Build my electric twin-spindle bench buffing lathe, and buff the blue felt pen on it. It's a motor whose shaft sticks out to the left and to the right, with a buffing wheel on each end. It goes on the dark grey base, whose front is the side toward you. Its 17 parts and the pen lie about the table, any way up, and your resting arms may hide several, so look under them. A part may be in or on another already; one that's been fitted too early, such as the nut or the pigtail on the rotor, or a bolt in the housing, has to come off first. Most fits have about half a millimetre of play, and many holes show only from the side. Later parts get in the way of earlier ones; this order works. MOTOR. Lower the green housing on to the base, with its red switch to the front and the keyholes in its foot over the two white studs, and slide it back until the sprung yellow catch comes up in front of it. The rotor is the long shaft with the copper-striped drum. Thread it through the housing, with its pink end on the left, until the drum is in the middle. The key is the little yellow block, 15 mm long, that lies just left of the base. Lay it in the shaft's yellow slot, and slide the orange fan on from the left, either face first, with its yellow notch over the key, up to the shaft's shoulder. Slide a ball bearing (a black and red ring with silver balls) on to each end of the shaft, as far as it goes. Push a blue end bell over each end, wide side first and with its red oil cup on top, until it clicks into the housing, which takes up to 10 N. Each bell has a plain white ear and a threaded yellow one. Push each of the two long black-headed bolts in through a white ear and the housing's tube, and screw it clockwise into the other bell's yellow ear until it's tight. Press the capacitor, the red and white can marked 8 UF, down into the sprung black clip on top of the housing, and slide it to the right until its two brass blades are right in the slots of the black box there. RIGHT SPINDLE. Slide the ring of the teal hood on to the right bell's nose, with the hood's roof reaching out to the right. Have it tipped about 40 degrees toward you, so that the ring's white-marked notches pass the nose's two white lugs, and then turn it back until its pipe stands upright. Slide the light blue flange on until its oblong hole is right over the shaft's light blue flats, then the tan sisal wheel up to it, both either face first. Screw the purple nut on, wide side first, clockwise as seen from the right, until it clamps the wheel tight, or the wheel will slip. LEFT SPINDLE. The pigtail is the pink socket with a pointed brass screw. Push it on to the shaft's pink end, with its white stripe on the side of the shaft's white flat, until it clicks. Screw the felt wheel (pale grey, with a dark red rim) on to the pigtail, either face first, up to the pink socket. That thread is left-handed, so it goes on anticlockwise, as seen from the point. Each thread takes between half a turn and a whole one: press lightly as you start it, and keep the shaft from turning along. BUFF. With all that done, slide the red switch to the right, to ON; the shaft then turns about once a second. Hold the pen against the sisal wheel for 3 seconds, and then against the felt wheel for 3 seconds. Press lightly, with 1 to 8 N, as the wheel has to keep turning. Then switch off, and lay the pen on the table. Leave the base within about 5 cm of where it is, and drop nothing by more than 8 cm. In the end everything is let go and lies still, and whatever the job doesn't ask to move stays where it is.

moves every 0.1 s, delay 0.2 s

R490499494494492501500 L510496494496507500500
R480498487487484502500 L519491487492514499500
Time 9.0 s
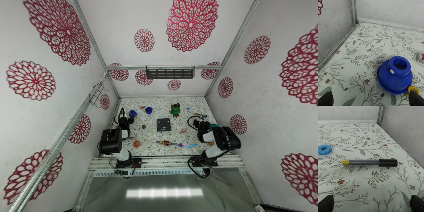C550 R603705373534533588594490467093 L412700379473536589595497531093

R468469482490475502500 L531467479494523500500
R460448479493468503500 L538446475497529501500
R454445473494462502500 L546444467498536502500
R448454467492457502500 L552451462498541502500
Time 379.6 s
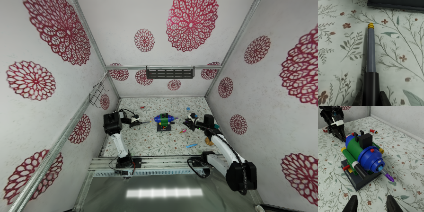C550 R550675351422536551555500584035 L444719370578561515520499402020

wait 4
L501488499
L502476499
L508466503502502499490
L513461508505504498490
L522458517509507498490
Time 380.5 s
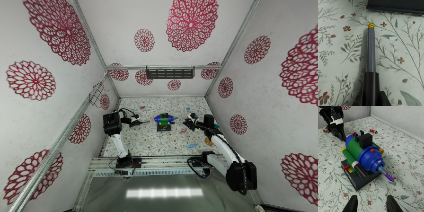C550 R550675351422536551555500584035 L445715370578561515519500402020

L529456521512509497490
L530458522512509497490
L528461522511507497490
L525473515507504498490
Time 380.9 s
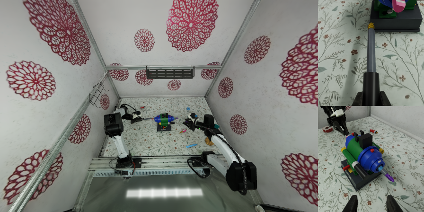C550 R550675351422536551555500584035 L453703376580559514510511401020

L525482508505503498490
L516488505503502499490
L508491506503500499490
L501494506503499499490
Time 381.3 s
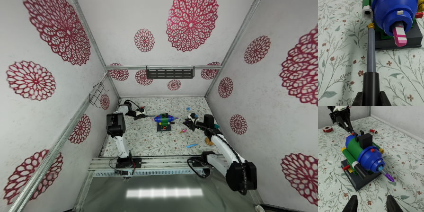C550 R550675351422536551555500584035 L462698378581557512504515401020

L499494506503499499490
L499494506503499499490
L499494505503499499490
L499495505503500499490
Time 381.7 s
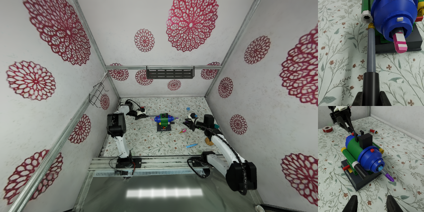C550 R550675351422536551555500584035 L462697378581557512504514401020

L499495504
L499497503
L499498503
L499498503
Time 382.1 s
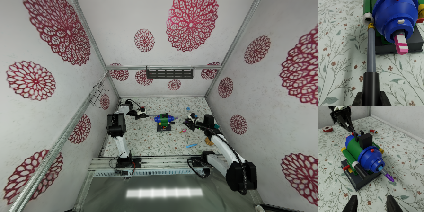C550 R550675351422536551555500584035 L463696379582556513505516401020

L499499502
hold
hold
hold
